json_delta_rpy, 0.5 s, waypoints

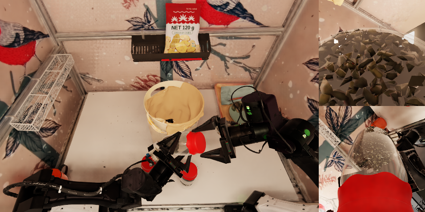R 134 -66 392, 6 89 -46, -66 -31 -69, 76. L 150 -21 357, 72 -66 23, 20 52 83, 75. Camera -125 50 876, 64 1 -77, -1 -100 -2

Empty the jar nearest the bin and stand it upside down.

{"right": {"position": {"x": 1.7, "y": -2.2, "z": 1.3}, "rotation": {"roll": -8.7, "pitch": -4.5, "yaw": -10.4}, "grip": 0.82}, "left": {"position": {"x": -0.1, "y": 0.6, "z": 1.9}, "rotation": {"roll": -0.5, "pitch": -0.1, "yaw": 0.0}, "grip": 0.69}}
